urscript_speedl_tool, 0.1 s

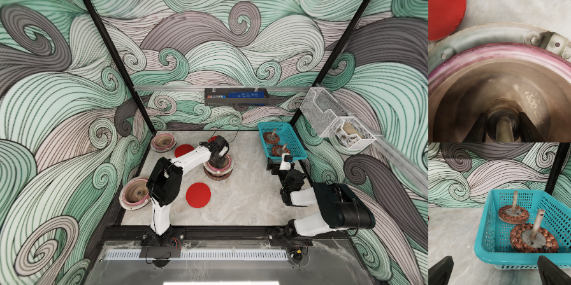R 380 657 426, 3 11 99, 100 -1 -3, 90. L 30 702 433, 22 93 30, 81 0 -59, 37. Camera 795, 0 76 65, 100 0 0

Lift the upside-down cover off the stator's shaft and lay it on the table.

speedl(in_tool([0.000, 0.000, 0.000, 0.00, 0.00, 0.00]), a=5) # right
rq_move(0) # right
speedl(in_tool([-0.043, -0.003, -0.016, -0.02, -0.25, 0.00]), a=5) # left
rq_move(255) # left
